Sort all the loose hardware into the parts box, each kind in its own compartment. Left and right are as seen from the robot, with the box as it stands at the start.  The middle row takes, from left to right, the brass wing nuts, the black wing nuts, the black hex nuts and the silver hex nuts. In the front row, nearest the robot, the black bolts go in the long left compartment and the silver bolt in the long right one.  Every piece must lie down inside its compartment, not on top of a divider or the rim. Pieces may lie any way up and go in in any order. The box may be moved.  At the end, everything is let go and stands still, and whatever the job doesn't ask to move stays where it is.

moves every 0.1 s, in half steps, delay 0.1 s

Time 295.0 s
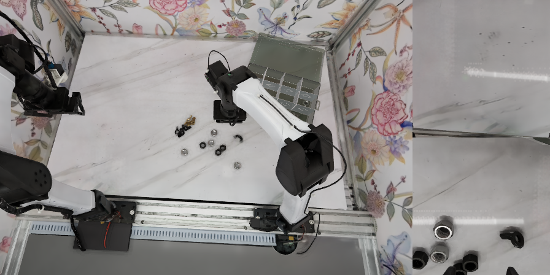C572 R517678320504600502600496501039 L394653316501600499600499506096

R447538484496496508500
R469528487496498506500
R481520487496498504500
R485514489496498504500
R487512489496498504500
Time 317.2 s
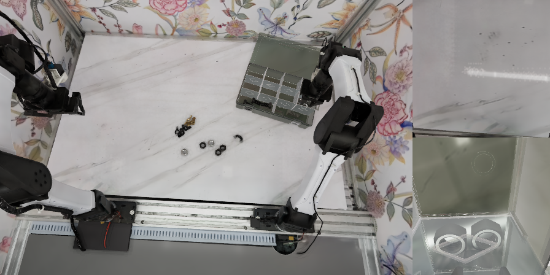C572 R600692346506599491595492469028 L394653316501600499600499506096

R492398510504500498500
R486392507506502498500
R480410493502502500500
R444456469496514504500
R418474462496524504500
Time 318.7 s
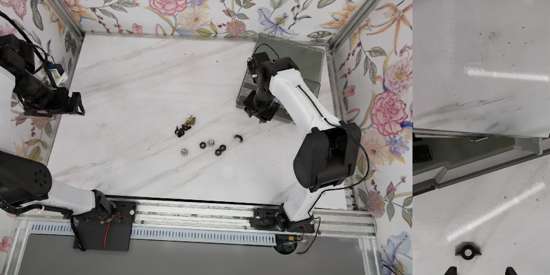C572 R539677321502600492580494440037 L394653316501600499600499506096

R353486447516540507500
R355498447514538507500
R380512455512532507500
R404522464510524506500
R441528477506518504500
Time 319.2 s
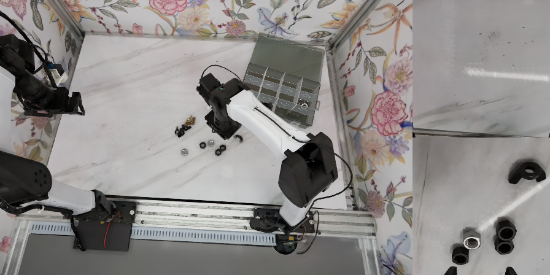C572 R510679309499600498572500431037 L394653316501600499600499506096

R465528486504514500500
R484522495502510498500
R492514496500506498500
R496508496
R498504496
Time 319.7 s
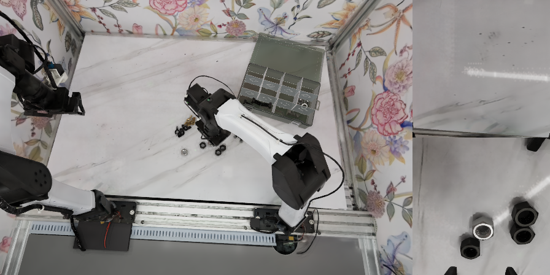C572 R506683307499600499568500427037 L394653316501600499600499506096

R500504496
R500504496
R500504496
R502504496
R502504498
R502502498
hold
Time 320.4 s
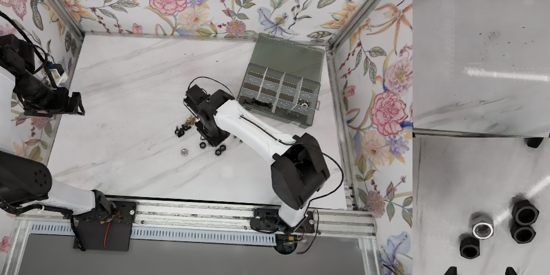C572 R506683307499600499568500426037 L394653316501600499600499506096

hold
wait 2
R498516508504500500500
R493534512506500502500
R493554512506500502500
R492564510
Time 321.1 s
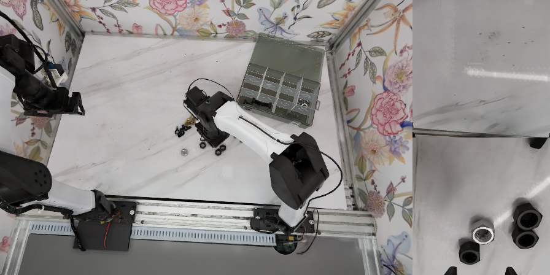C572 R506688307500600499568500426037 L394653316501600499600499506096

R494558508
R494548508504500504500
R494532508502500502500
R496524506
R496514506
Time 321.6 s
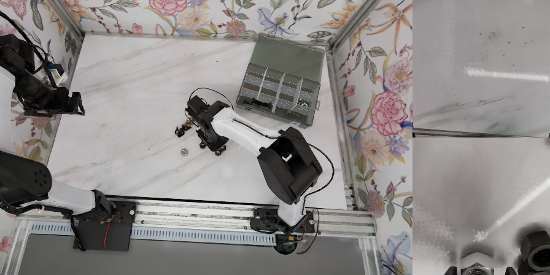C572 R506698306500600499568499426037 L394653316501600499600499506096

R498506504
R496500504
R498500504
hold
hold
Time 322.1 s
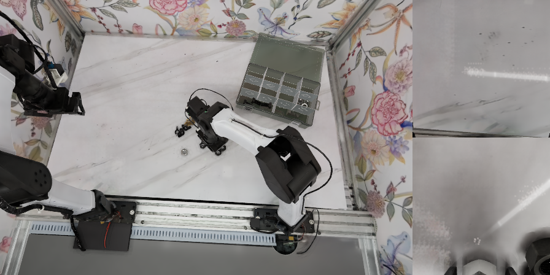C572 R506698307500600499568500426037 L394653316501600499600499506096

R500500502500500500462
R500500502500500500462
R500500500500500500477
R500500502500500500478
R500500502500500500478
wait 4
R500488500
R502478500
R518436507500498500490
R533394515500496502490
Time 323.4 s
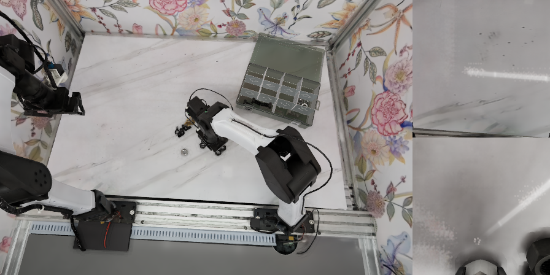C572 R507698306501600498568498426023 L394653316501600499600499506096

R570366533502488506490
R604352545504482510490
R634382548504464510490
R642422544502446510490
R640458540498442510490
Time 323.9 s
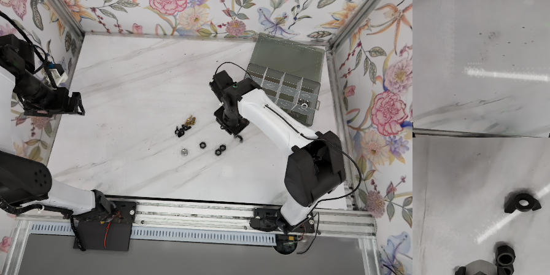C572 R528679318498600501572502431023 L394653316501600499600499506096

R636474542499444512490
R634476546501450514490
R631476552503452516490
R627480554503454516490
R625488552501454516490
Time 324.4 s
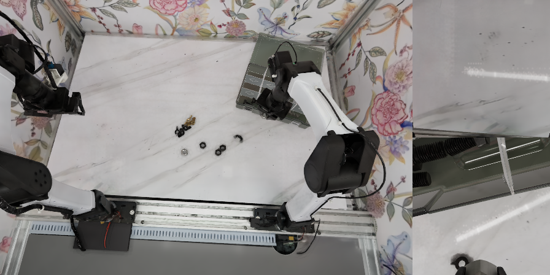C572 R560677329493600499584505447023 L394653316501600499600499506096

R624488546499456516490
R622486546499458516490
R618482547499462516490
R612482545499466516490
R588488544505472514490
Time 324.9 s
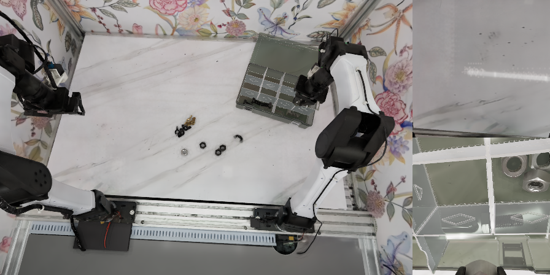C572 R590677343488599498592510461023 L394653316501600499600499506096

R566496539507480512490
R525518525508486508490
R499538522510490506490
R478554509506492508490
R474554511508494506490
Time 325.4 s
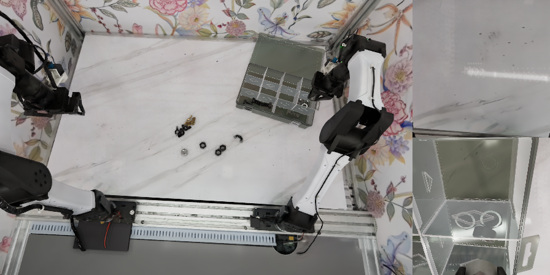C572 R601686346486599495593511465023 L394653316501600499600499506096

R477530515512496505490
R479514515512496505490
R481494515512496505490
R485482513512498503490
R484478511512498503490
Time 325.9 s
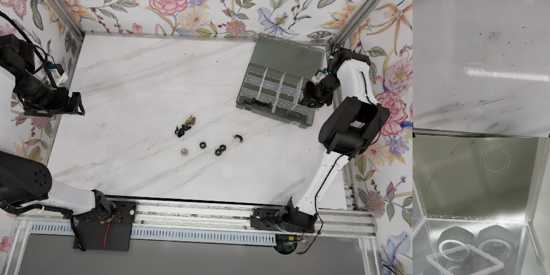C572 R599695346485599494593512466023 L394653316501600499600499506096

R482478509510498506490
R484478511510498506490
R484476511508498506490
R484478511508498506490
R484478511508498506490
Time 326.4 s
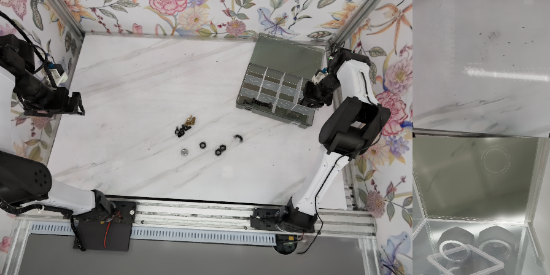C572 R599695346485599495593512466023 L394653316501600499600499506096

R484478509508498504490
R488478509508498502490
R494480504506498502490
R500482504
R504490502
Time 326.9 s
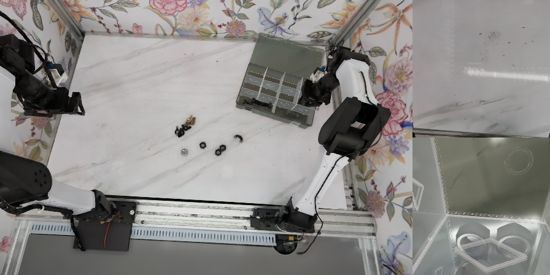C572 R596693347483599498593516468023 L394653316501600499600499506096

R506498500
R506498500
R504498500
hold
R502498500500500498514
R502500500500500498505
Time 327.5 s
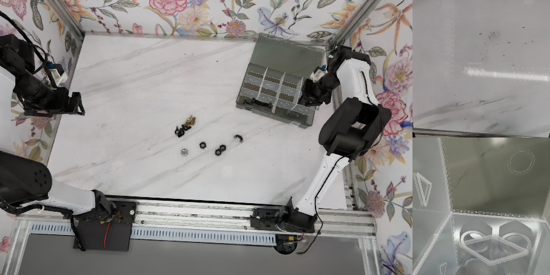C572 R596692347483598498594516468023 L394653316501600499600499506096

hold
hold
hold
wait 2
R504486500
R506472502
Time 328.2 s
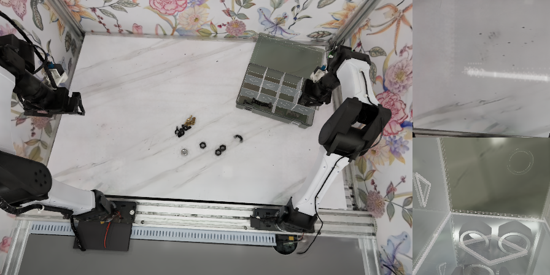C572 R596692347483599498594515468028 L394653316501600499600499506096

R510430502
R514398499
R497408486
R478444467488498505500
R434504447482496503500
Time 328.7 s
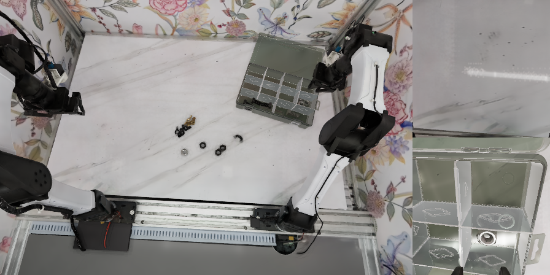C572 R598672351487599507594515470028 L394653316501600499600499506096

R404518450490496498500
R363512444498492496511
R346498455508490494511
R344500453508492494507
R347510449506494494500
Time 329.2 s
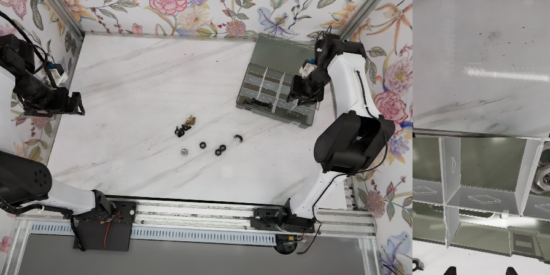C572 R572672336487599499597513480038 L394653316501600499600499506096

R349518443502496492500
R351520441500498492500
R351518441500498492500
R353516439500498492500
R355516437500498492500
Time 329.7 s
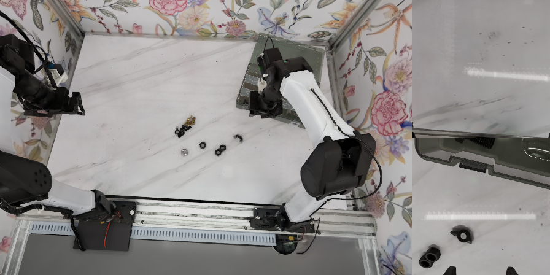C572 R538672322491600498599508492038 L394653316501600499600499506096

R357516434500498490500
R357516432500498490500
R357516434500498490500
R351520443502498490500
R349534447499496488500
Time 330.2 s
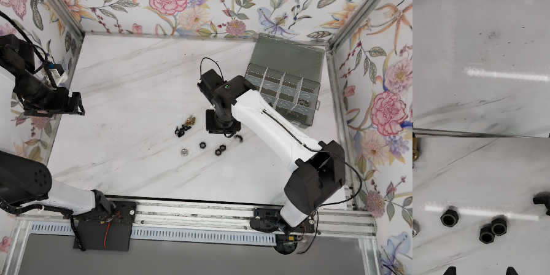C572 R506670308493600501600507505038 L394653316501600499600499506096

R370560452497496486500
R390578457497496486500
R429578471497500486500
R451570484497502488500
R474556495500504492500
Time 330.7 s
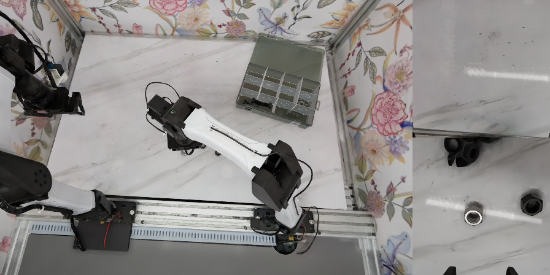C572 R483677297498600499599503514038 L394653316501600499600499506096

R482546501500504492500
R492540504500504492500
R494540504500504492500
R496538502498502492500
R496538502500502492500
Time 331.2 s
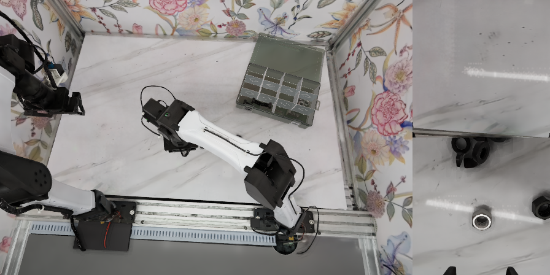C572 R482679298497600500599503513038 L394653316501600499600499506096

R496538500498502492500
R496538500498502492500
R498532500498502494500
R498518502
R500504502
hold
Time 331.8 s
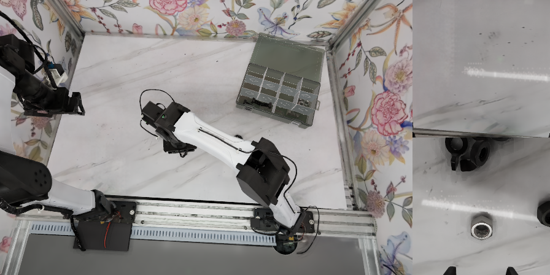C572 R481683298500600499599500512038 L394653316501600499600499506096

hold
hold
hold
hold
hold
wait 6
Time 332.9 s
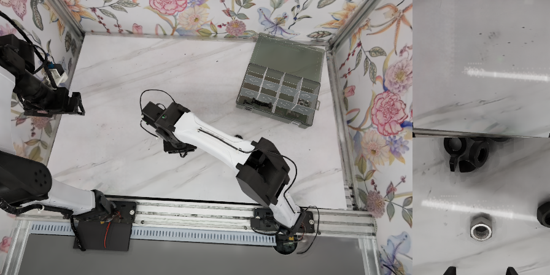C572 R482684298501600499599499512038 L394653316501600499600499506096

hold
R494516504502500502500
R486532509504500506500
R488552509504500506500
R488562509
R490558508502500504500
R490554508502500502500
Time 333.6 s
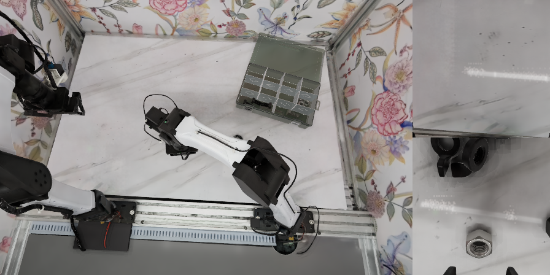C572 R482692297500600499599500512038 L394653316501600499600499506096

R492546506
R500540502500500496500
R500530500
R498520502
R498516502
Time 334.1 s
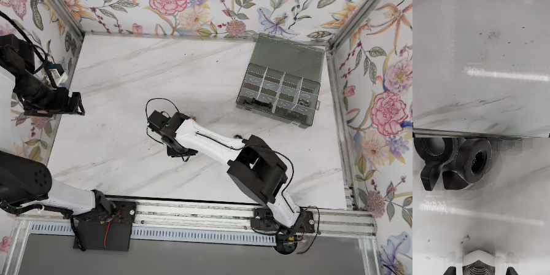C572 R482696298500600500599500512038 L394653316501600499600499506096

R498514500
R498514500
R498514500
R498512500
R498506500
hold
R496496502
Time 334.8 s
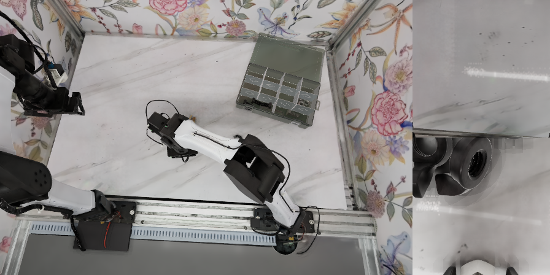C572 R482699298502600499599498512038 L394653316501600499600499506096

R496496502
R498496502
R498496502
R498496502
R498496502
R498496502
R498496502
R498498502
hold
R498498502500500502461
R498498500500500502461
R500498500500500502478
R500498500498500500478
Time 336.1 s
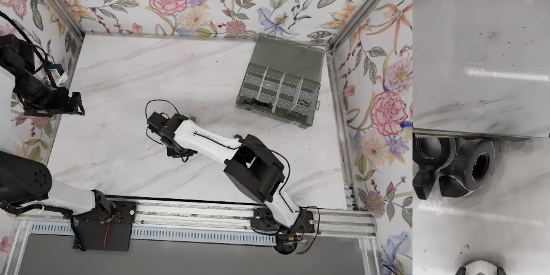C572 R482698298501600500599499512023 L394653316501600499600499506096

R502498500498500500478
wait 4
R500488498
R500476498
R520432505
R541392512500504500490
R585372528500508500490
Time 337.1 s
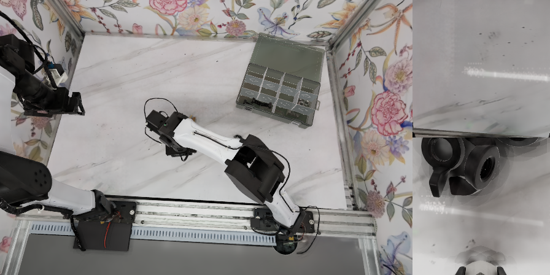C572 R482694299501600499599499512023 L394653316501600499600499506096

R622362544502512502490
R651400555502508500490
R665448555500502498490
R670490544494500492490
R666506542494500492490
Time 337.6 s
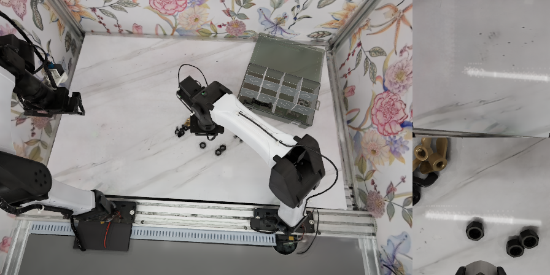C572 R509676312498600502600502500023 L394653316501600499600499506096

R660502547496502496490
R656492549500504498490
R653488551502504500490
R650488549502504500490
R650492547500504500490
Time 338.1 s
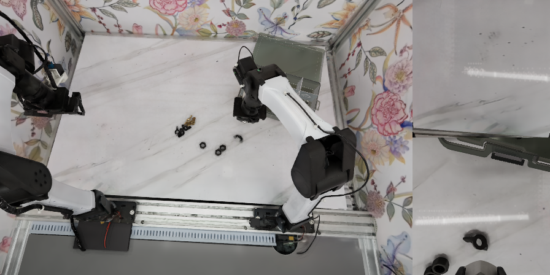C572 R542677325500600499599500488023 L394653316501600499600499506096

R650490549500504500490
R649492553498504500490
R647502553494504498490
R644510547490506498490
R642510544488506501490
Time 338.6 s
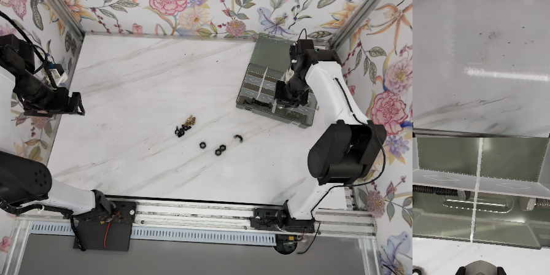C572 R575675338500600502597501476023 L394653316501600499600499506096

R630508544492508500490
R618508543496508500490
R582526532498504500490
R553544526500500500490
R521570511
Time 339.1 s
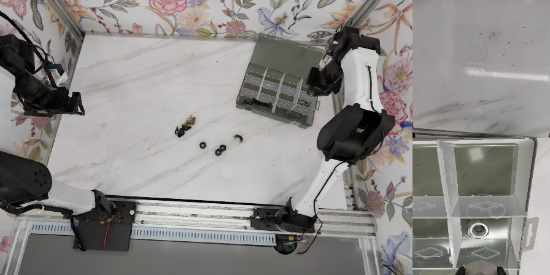C572 R600677348501600503594500466023 L394653316501600499600499506096

R504586508
R500586500
R500578496496498500490
R500552498498498500490
R500536498498498500490
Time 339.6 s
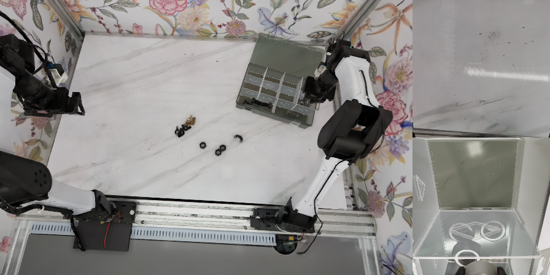C572 R600688348500600501595500467023 L394653316501600499600499506096

R500528496
R500524494
R500522494
R498522492494498502490
R498522492494498500490
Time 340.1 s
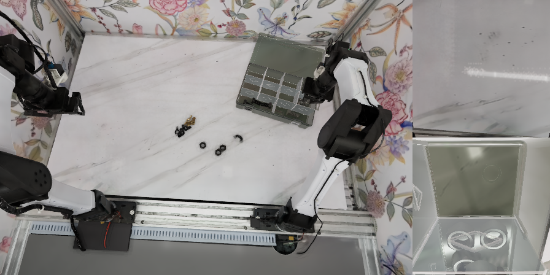C572 R600689348500600502595500467023 L394653316501600499600499506096

R498522492494498502490
R498520492
R500514494
R498506496
hold
hold
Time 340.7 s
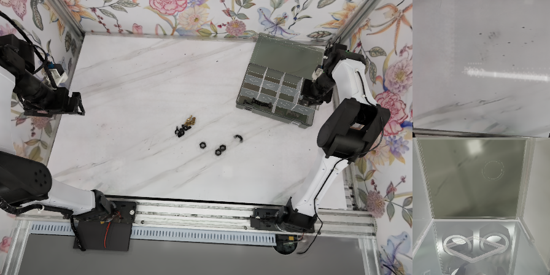C572 R600692347500600500595500468023 L394653316501600499600499506096

R500500500500500500514
R500500500500500500505
hold
hold
hold
hold
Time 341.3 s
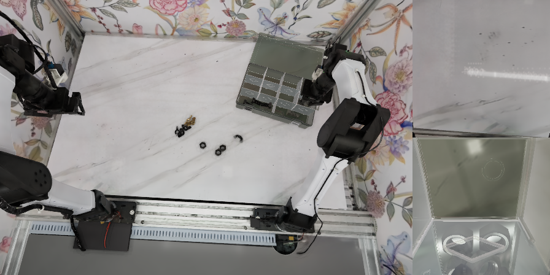C572 R600692347500600499595500468028 L394653316501600499600499506096

hold
R500488500
R500474500
R498432500
R498390502
R486386497502498498500
R471408481498496500500
R428452457494492502500
R396462455500488500500
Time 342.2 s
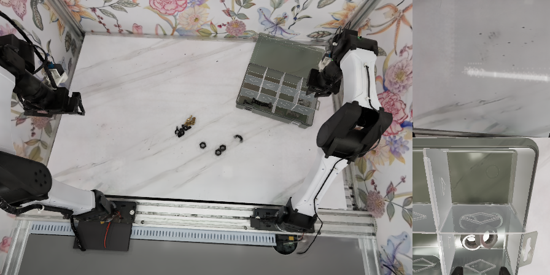C572 R597679348500600500595500470028 L394653316501600499600499506096

R363460444506482500511
R349452449514480497511
R347452449516480497506
R349458449516482499500
R351466447512484499500
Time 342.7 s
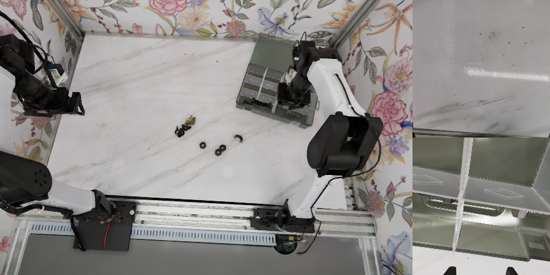C572 R566678333500600495599500490038 L394653316501600499600499506096

R353472443510486502500
R353472443510486502500
R353472439510486502500
R351470441510486504500
R349470439510486504500
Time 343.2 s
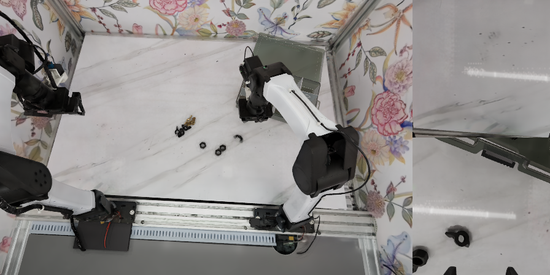C572 R534678319502600495600499509038 L394653316501600499600499506096

R349480441510484506500
R347486445512484507500
R368502460510488508500
R385520473508490508500
R421528488506496506500
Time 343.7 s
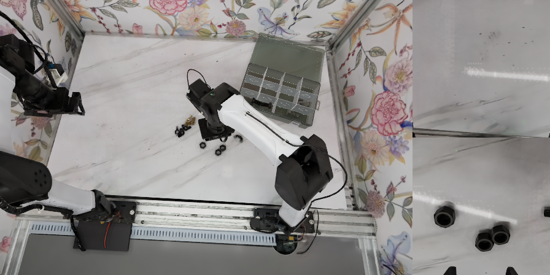C572 R506679306502600498596499527038 L394653316501600499600499506096

R446524494504500504500
R468508501504502504500
R478500501504502504500
R484494503504502504500
R486492503
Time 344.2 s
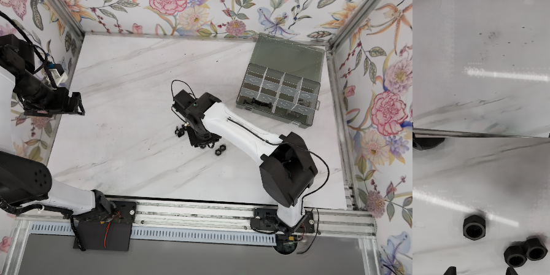C572 R500684304502600498596499529038 L394653316501600499600499506096

R490492502
R492490502
R492492502
R492492502
R494492502
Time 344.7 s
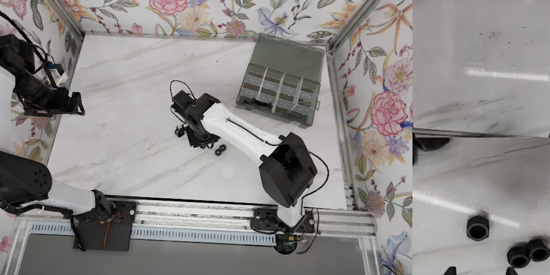C572 R500684304501600498596499529038 L394653316501600499600499506096

R494492504
R496492504
R496492504
R500496502
hold
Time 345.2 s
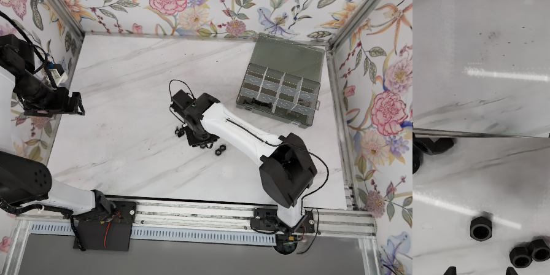C572 R499684305501600499596500528038 L394653316501600499600499506096

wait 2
R496516506502502502500
R490534510504504506500
R492556508504504504500
R498574502
R504574498
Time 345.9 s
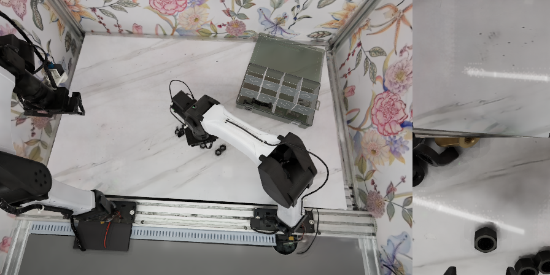C572 R498688306498600502596502527038 L394653316501600499600499506096

R504570496498502496500
R508556494496500496500
R508544494496500496500
R510534492496500496500
R510526492496500494500
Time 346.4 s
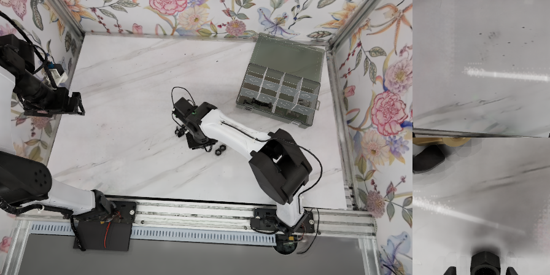C572 R498695306498600501596501526038 L394653316501600499600499506096

R512524491496500494500
R512522491496500494500
R512522491496500496500
R512522491496500496500
R510520492496500496500
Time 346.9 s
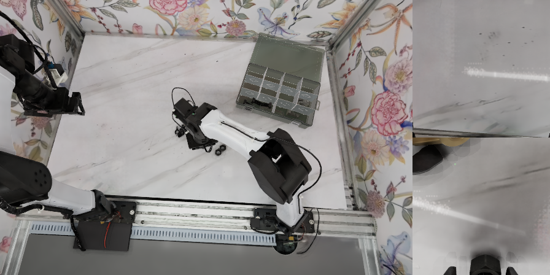C572 R498697305499600501596501526038 L394653316501600499600499506096

R506512496
R502504498
hold
hold
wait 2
R500498500500500500461
